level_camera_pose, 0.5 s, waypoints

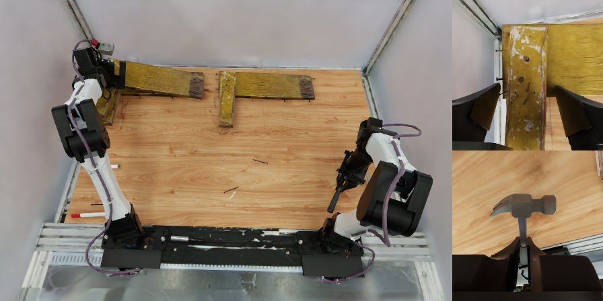R 373 880 346, 0 100 -2, 86 0 -51, 10. L -449 821 771, -3 55 84, 98 18 -8, 86. Camera 934, -1 88 48, 100 1 0
R593720336500600498586500449010 L388705443497555584598518492086

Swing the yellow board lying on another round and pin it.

R593720336500600498586499449000 L389692427499559581599514490086
